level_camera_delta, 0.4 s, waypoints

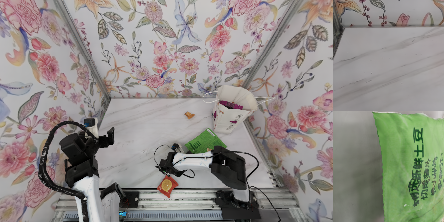R 159 738 270, 58 57 58, 50 -82 30, 6. L -317 539 327, 0 34 94, 100 0 0, 94. Camera 799, 0 77 64, 100 0 0

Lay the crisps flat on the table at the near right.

R631485500497542494496 L500500500
